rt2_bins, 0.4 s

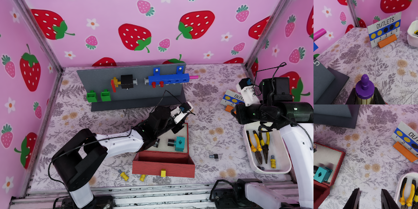R 267 -287 255, 54 16 -83, 21 -98 -5, 32. L 322 -106 168, 57 -76 -32, -82 -52 -24, 19. Camera -90 42 874, 55 -4 -84, -5 -100 1

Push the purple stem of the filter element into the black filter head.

0 123 117 131 125 132 115 166 134 137 135 124 128 141 255
